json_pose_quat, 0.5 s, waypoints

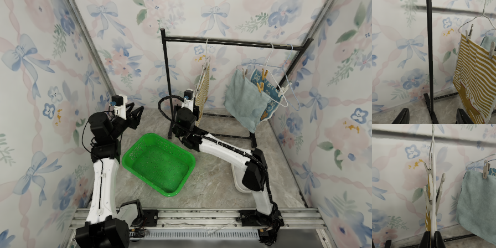R 422 35 403, 94 -34 4, -35 -94 3, 3. L 362 285 414, 90 -43 -1, -43 -90 2, 45. Camera -119 76 893, 63 -1 -78, 0 -100 1
{"right": {"position": [0.422, 0.035, 0.403], "rotation": [0.136, 0.682, -0.112, 0.709], "gripper": 0.003}, "left": {"position": [0.362, 0.285, 0.414], "rotation": [0.162, 0.694, -0.152, 0.684], "gripper": 0.045}}

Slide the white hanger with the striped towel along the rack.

{"right": {"position": [0.428, 0.031, 0.398], "rotation": [0.152, 0.686, -0.108, 0.704], "gripper": 0.000}}
